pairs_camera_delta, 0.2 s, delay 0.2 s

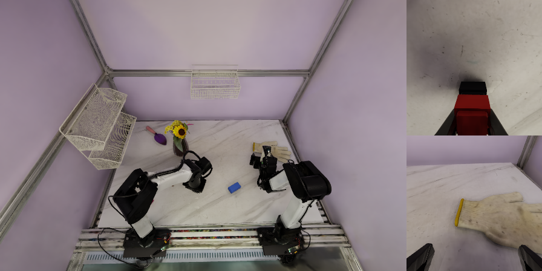R 346 120 983, 17 -48 86, 98 11 -14, 93. L -40 273 872, 3 55 83, 93 29 -22, 31. Camera 890, 1 -64 -77

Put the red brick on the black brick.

L: position x=+1 y=-3 z=+1 rotation rx=+0.5 ry=+0.2 rz=-0.6 grip=-13
